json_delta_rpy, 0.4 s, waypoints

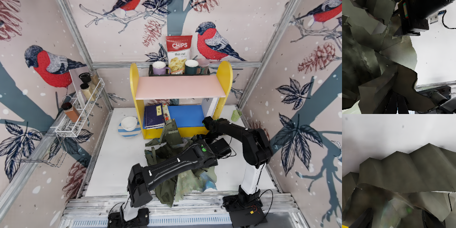R 312 -142 57, -13 43 -89, -99 -9 11, 60. L 169 -102 217, 32 -25 -91, -7 -97 24, 0. Camera -104 106 890, 67 -9 -74, -12 -99 0

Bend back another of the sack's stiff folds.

{"right": {"position": {"x": -10.0, "y": -12.9, "z": -25.0}, "rotation": {"roll": -4.5, "pitch": 3.0, "yaw": 0.6}, "grip": 0.67}, "left": {"position": {"x": -7.2, "y": -64.5, "z": 4.6}, "rotation": {"roll": -11.7, "pitch": 1.7, "yaw": 7.3}}}
